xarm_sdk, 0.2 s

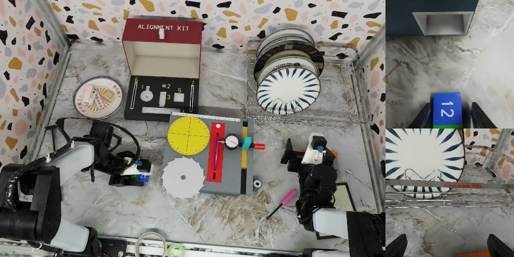R 351 -310 88, 96 -9 -26, -8 -100 5, 93. L 225 195 20, -3 -64 -77, -100 4 1, 48. Camera -7 22 887, 43 2 -90, 8 -100 1
right.set_servo_cartesian([350.6, -309.7, 87.8, 168.3, -74.3, 6.7])
right.set_gripper_position(850)
left.set_servo_cartesian([224.6, 195.1, 19.6, 179.4, -39.7, -91.9])
left.set_gripper_position(434)

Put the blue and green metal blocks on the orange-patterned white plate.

right.set_servo_cartesian([350.7, -309.7, 88.0, 168.7, -74.4, 6.3])
left.set_servo_cartesian([228.8, 191.9, 16.6, 180.3, -39.8, -91.8])
left.set_gripper_position(438)
